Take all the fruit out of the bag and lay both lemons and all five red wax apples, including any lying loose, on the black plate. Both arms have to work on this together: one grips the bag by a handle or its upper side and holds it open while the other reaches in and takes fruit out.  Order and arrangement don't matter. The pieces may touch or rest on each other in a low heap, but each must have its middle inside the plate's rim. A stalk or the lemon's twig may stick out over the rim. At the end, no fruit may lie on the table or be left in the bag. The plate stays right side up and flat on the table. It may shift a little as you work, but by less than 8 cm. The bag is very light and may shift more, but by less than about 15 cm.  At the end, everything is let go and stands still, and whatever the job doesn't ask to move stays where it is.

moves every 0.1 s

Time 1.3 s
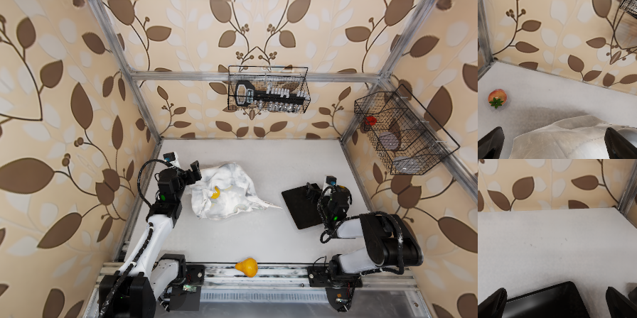C550 R596697377498526597600506500093 L449660377502528596597475505093

L490505508495499501500
L480510516491497502500
L463518530483495503500
L453518539479495505500
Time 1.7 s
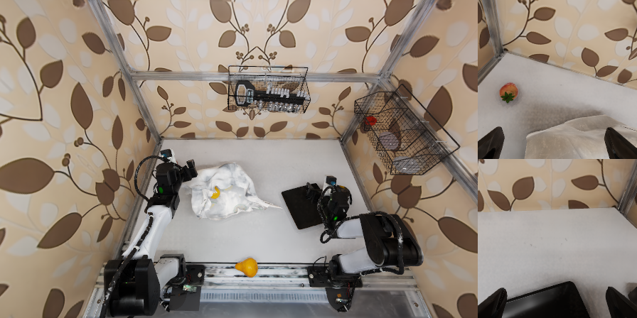C550 R596697377498526597600506500093 L440666384496540592596477514093

L450527543475496505500
L453538542473497506500
L462554536471498505492
L468564532471497505492
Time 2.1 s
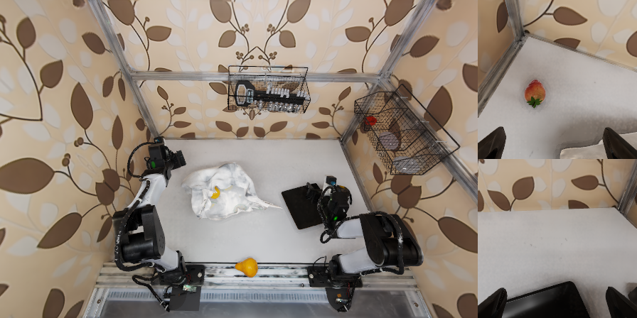C550 R596697377498526597600506500093 L424678399488563577596486526087

L473567526473496505490
L475566523476495506494
L479551516481496506494
L481537512486496506500
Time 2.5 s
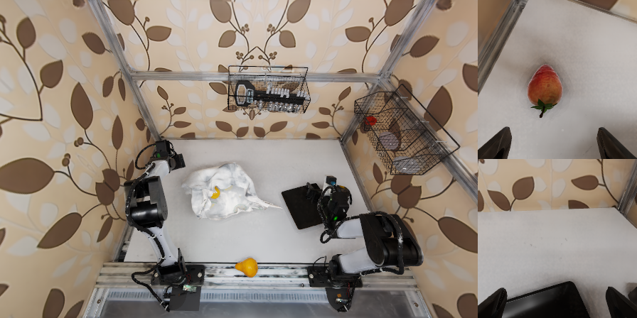C550 R596697377498526597600506500093 L419700407484579559595496532078

L487517505492498504500
L490504503496498504500
L493499500498499503500
L494498501
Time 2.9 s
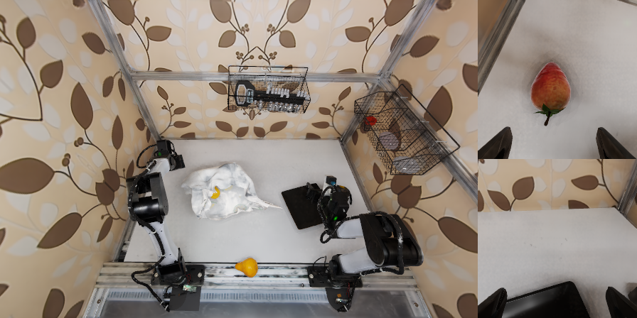C550 R596697377498526597600506500093 L417703408481581555594499533077

L495499501
L496499501
L496500501
L497502500
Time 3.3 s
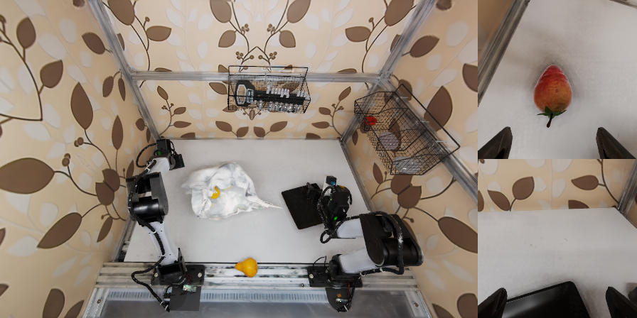C550 R596697377498526597600506500093 L416702408480581555594500533077

L498503499
hold
hold
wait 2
R493494491498496498500 L497509508
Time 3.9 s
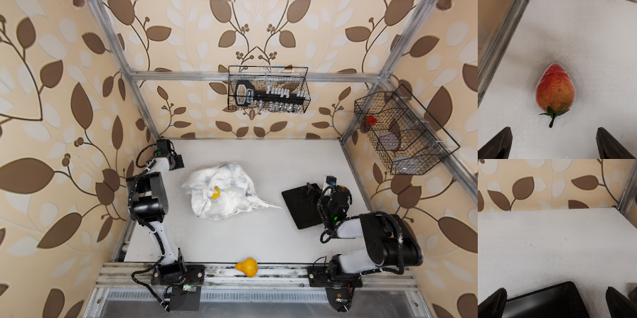C550 R596697377498526597600506500093 L416703408480582554594501533077

R486488481497491497500 L493518516
R473476465495483494500 L491527522
R461472453491476491500 L491530524
R452478443485471489500 L493523523
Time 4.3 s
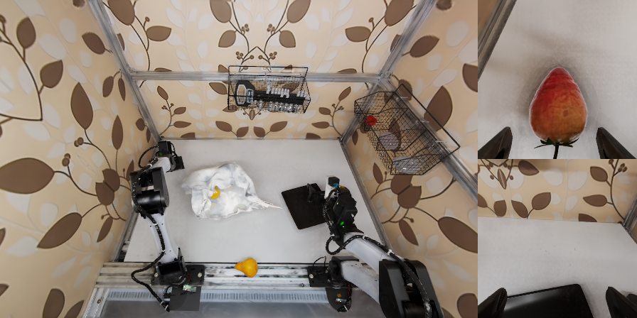C550 R589682367487521597599500514093 L413713413480584551594502534077

R449489437479469487500 L494516523504501500500
R448498434475468485500 L496506518505501500500
R449503430474468484500 L498500513505501500500
R450511426473467482500 L500497509504501500460
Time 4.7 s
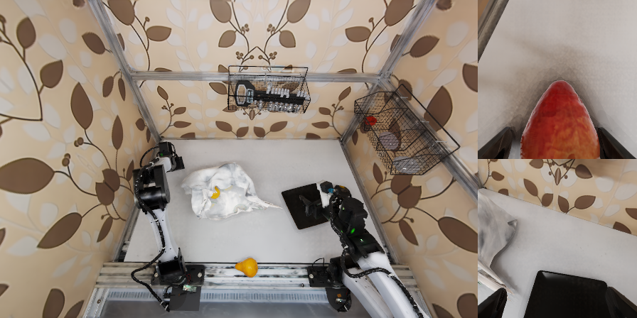C550 R574672352463531588591492541093 L412717416479583551594502534077

R452512423476467482500 L501496507504501499460
R454514423479468481500 L502496506503501499468
R458515425482470481500 L502497505503501499476
R463519430484473482500 L503487503503501499476
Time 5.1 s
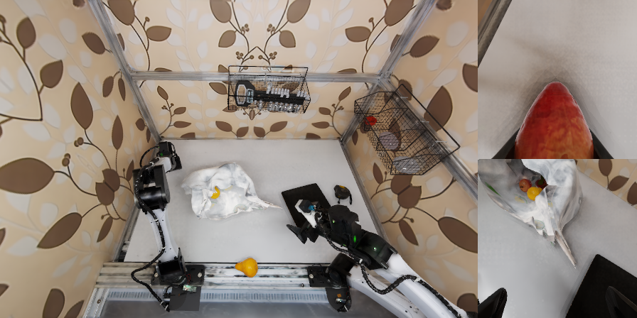C550 R554673327438553558563490577093 L411717417479583552594502534051

R466521437486476483500 L503476501502501499476
R466523442487478484500 L504457496
R463520444489478486500 L505437492
R459517446490478488495 L507418488
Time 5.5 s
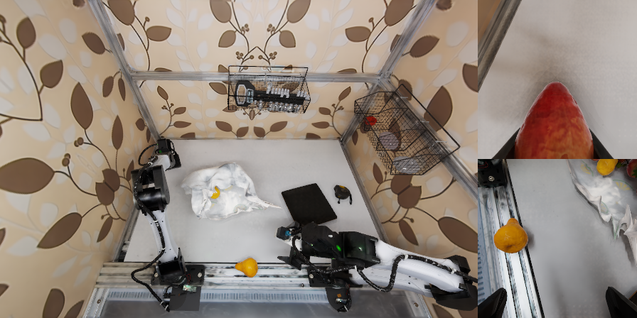C550 R539684302438575522527494596092 L411709416479583552594502534051

R455515446490477491495 L508408486503501500490
R456524460492484496500 L509415483
R457532473493489501500 L510428478
R467530486496495505500 L509451477497500498490
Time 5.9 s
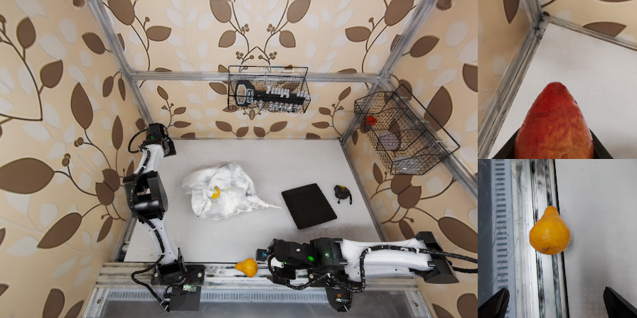C550 R530695290447584507510498599088 L412685416478579557594502534051

R474525493497497507500 L509465478496500498490
R480508495498498508500 L508479482496500498490
R484497497498499508500 L507485486497500499490
R488492497499499506500 L506486490
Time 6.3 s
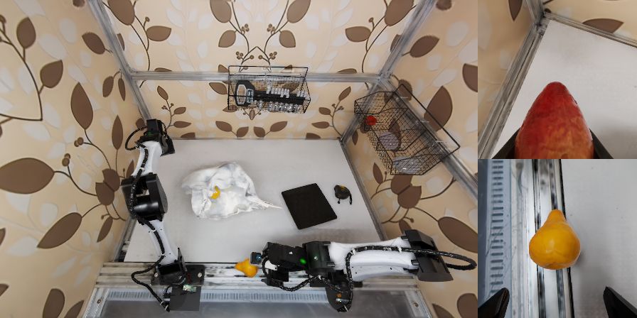C550 R525702289444583505508500600088 L412680412479582553594502534051

R493494497499499504500 L506487492
R496496497 L505485494
R497497497 L505485495
R497497497 L505485496
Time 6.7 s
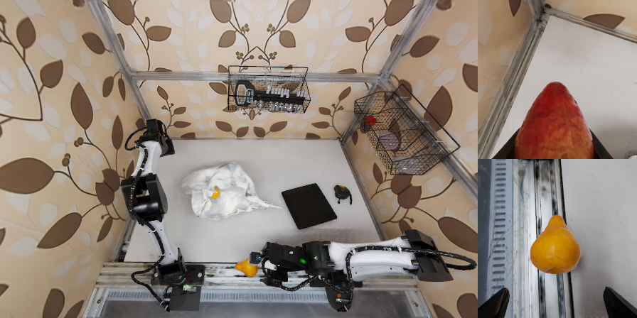C550 R524702289443582504508500600088 L413680411479583552594503534051

R498498498 L504487498
R499499498 L503493500
hold
L500503500
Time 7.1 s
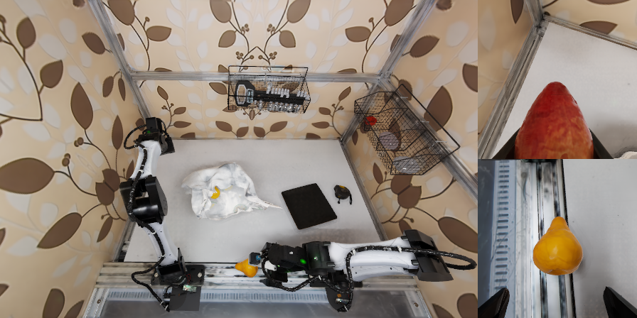C550 R523702289442581503507501600088 L414675410479581554594502534051

L500504500
L500503500
L500503500
L500503500
L500503500
L500503500
L500503500
L500503500
L511497498501504500490
L523492495502507500490
L544481490504514500490
L559467487506519500490
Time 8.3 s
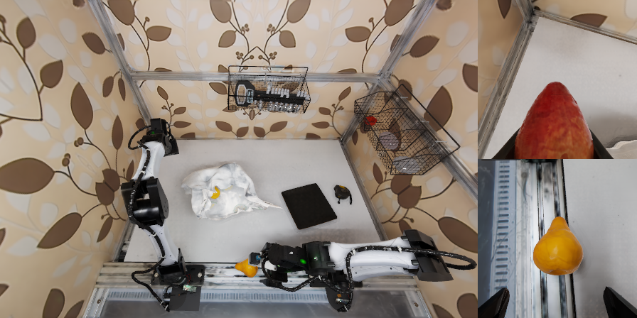C550 R523702288442581503507501600088 L422674408483582555596501527051

L570458485508523501490
L573459483508524501490
L575472479505524501490
L575483477502524501490
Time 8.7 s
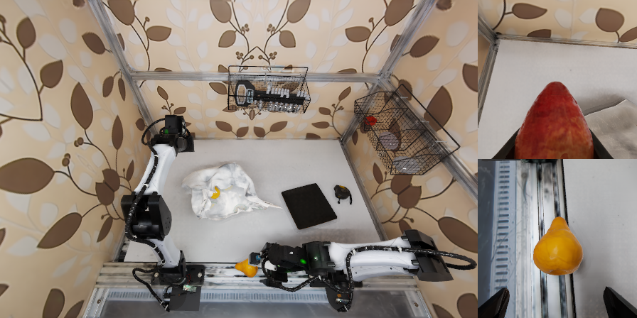C550 R523701288442581503507501600088 L447660404498575566600500503051

L576493476500524501490
L576498476500523501490
L575502475500522501490
L575504475500521501490
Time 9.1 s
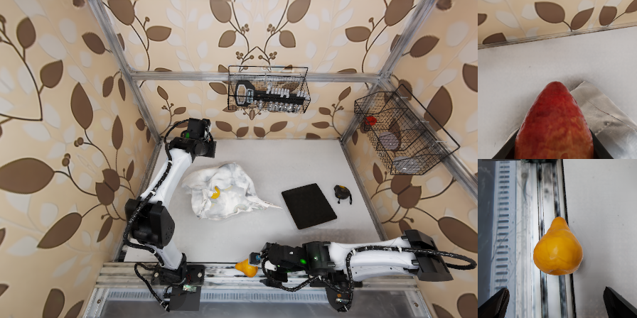C550 R523701288442581503507501600088 L473659397514575564598501478051

L575503476500521501490
L574502478501521500490
L573503480501520500490
L574504482501520500490
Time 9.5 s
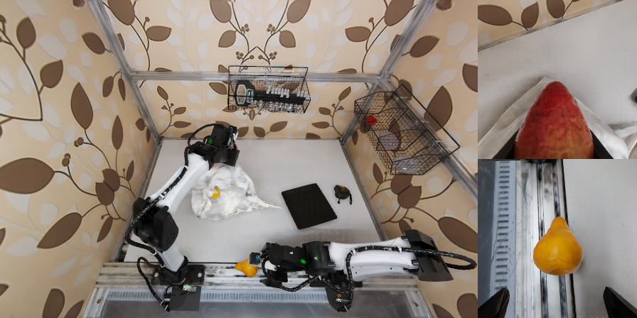C550 R523701288442581503507501600088 L495660389526576560591501459051

L577507485501520500490
L579510486501520500490
L578516486501520501490
L577521486500520501490
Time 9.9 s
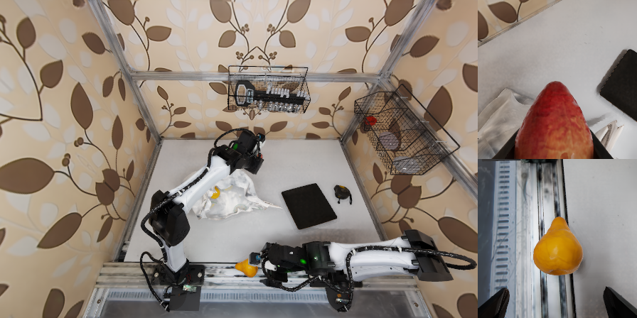C550 R523701288442581503507501600088 L524664381539577551579501438050

L574529487500519501490
L572535487499518502490
L569542487499517502490
L568545487499517502490
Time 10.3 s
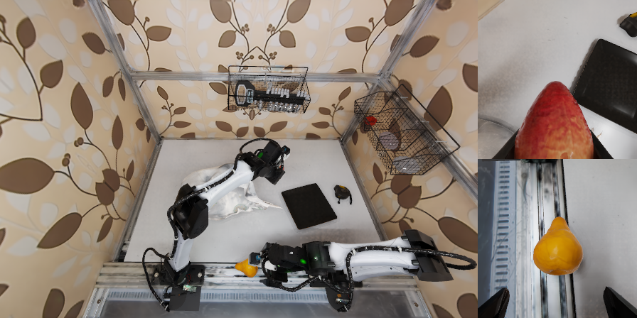C550 R523701288442581503507501600088 L546676374545580541566501425050

L565549486499517503490
L565550487498516503490
L553557490499513502490
L540564492499511501490
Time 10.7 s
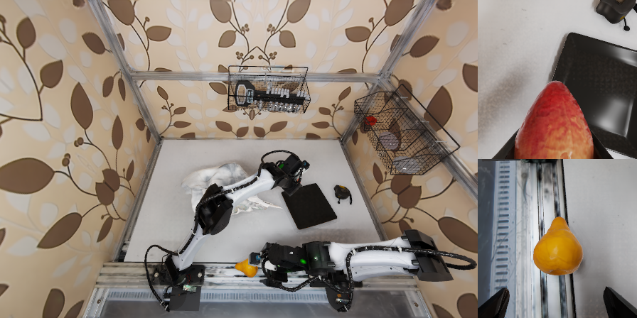C550 R523701288442581503507501600088 L564690370547582532555501417050

L521562496499507501490
L511558501500504500490
L506547503
L505539503501503498490
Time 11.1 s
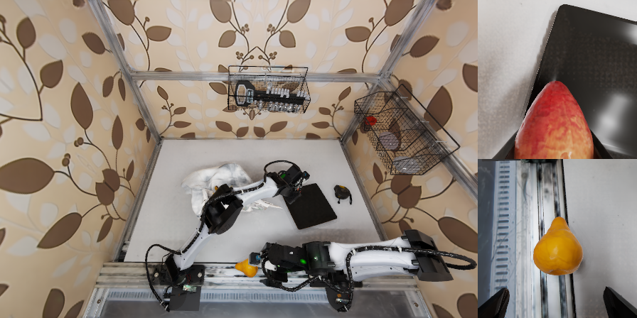C550 R523701288442581503507501600088 L568707368546584529552501414050

L506525504502503498514
L505518503501502498513
L503513503501502499511
L501514501
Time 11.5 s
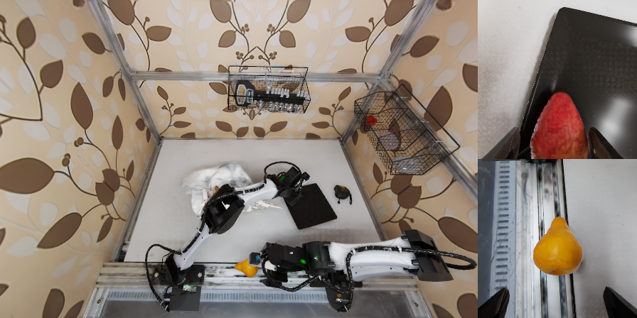C550 R523701288442581503507501600088 L570709369549582530551501414062

L499516500
L499516499
L498515499
L498512500
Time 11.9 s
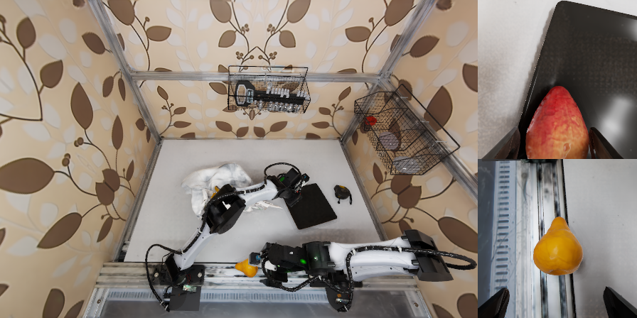C550 R523701288442581503507501600088 L569712368549582530550501413062

L499506500
hold
L501498500
L500498501
L500498501
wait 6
R492510502 L498486499
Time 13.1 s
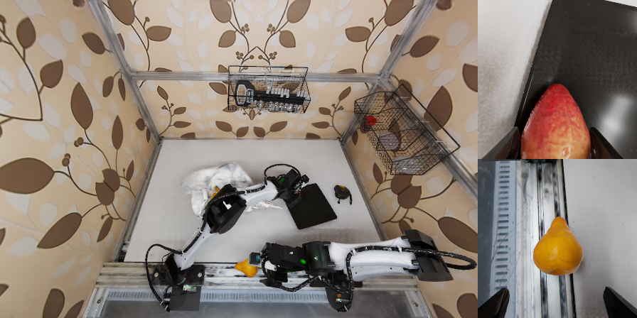C550 R523702288442581503507501600088 L569713368549583529549501413062

R485520503 L496474498
R478529504500501500500 L492450496
R475531504 L488426495501500500500
R473523504500501503500 L476406493507501503500
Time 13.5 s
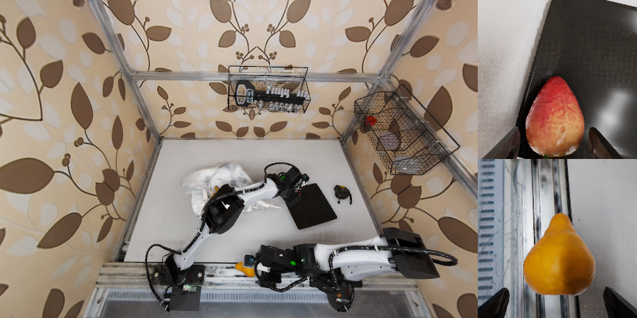C550 R519712289446584503507501600088 L567706367546584527549501413062

R473516504500501505500 L465398492511503505500
R479507504500501505500 L449407489515504512500
R485501504500501505500 L439421489518504517500
R490498503500501504460 L432434488520504521506
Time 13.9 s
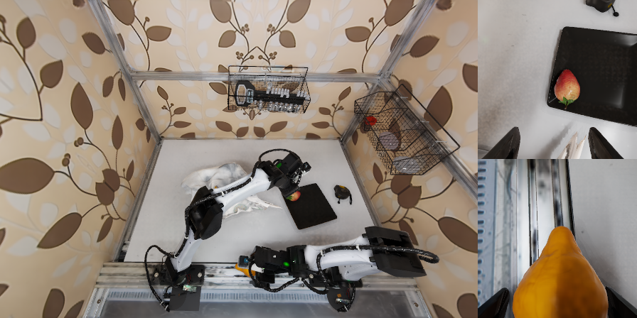C550 R515715289443582503507501600079 L556678365543582537545516412064

R493499502500501503460 L427439488521504523506
R496500502500501501468 L421449484523505527506
R498501502500501500475 L418456481525505529500
R504491502500501500475 L413469477527506531500
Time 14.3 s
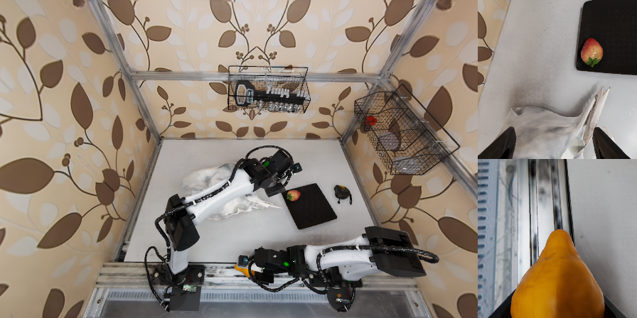C550 R514715289442581503508501600063 L535663359528581552533543416070

R508480501500501500475 L411476477529506532500
R524464504 L411483479531506532500
R537451507 L414484482534506530500
R549454513 L427499495533506527505
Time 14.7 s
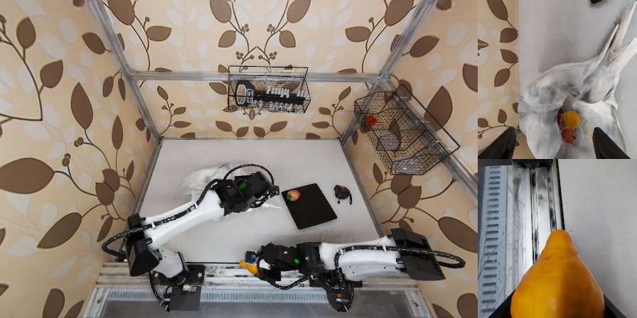C550 R520703291438579505510501599063 L508663349510571570506569428071

R558464515499499496490 L438512508532505524505
R553481511499497493490 L460515517526503517500
R544490504499495492490 L476511520521502512500
R527497496498493493490 L491493518516500504500
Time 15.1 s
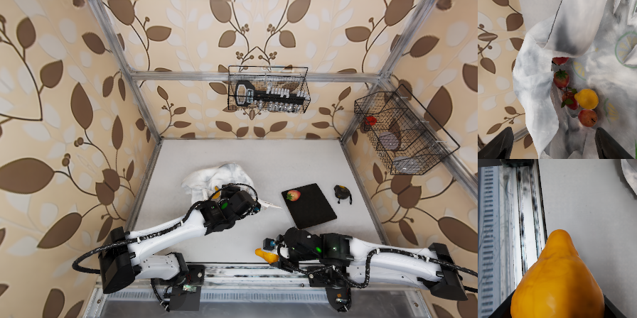C550 R534695297439579508514501599063 L495674351502559581485580442075

R514498494498493495490 L497484513513499499500
R506496494499494497490 L498480508510498497500
R502494496500496499490 L495485505507497497500
R500492497500497500490 L493489503505497498500
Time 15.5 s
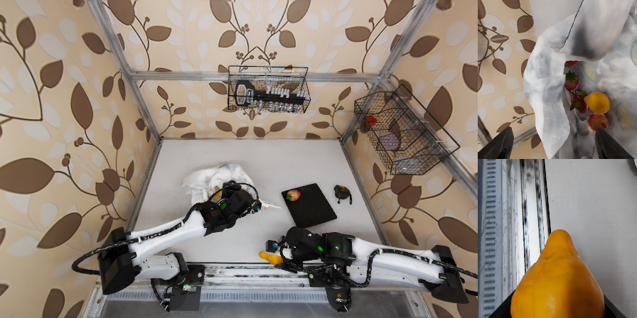C550 R537697296442582505511502599063 L496671353504554584485584447075

R499492498 L493490502505497499500
R499493498 L493492501504497499500
R499497498 L495496501502498500500
L498499500
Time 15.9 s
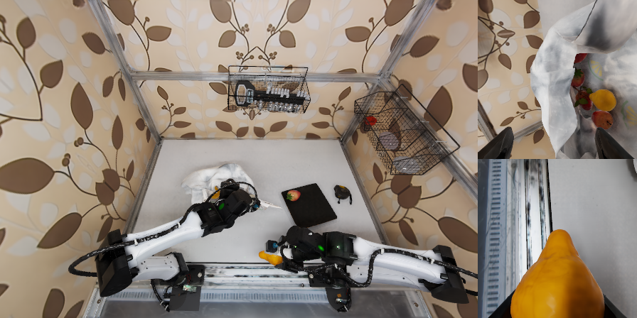C550 R536695296442581504509502600063 L495669353502550587487586451075

hold
hold
hold
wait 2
R508498511500505500490 L496506509
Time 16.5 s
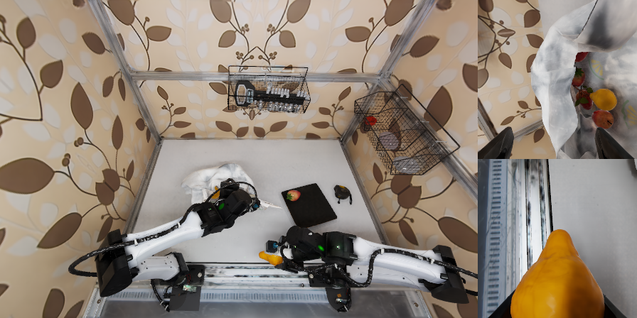C550 R537695296442582503509502600063 L494669354502550587487586451075

R515497522500510500490 L491510519
R529496539500519500490 L492516528
R538495549500523500490 L500518531500503499500
R545496555500526499490 L510518531500506498500
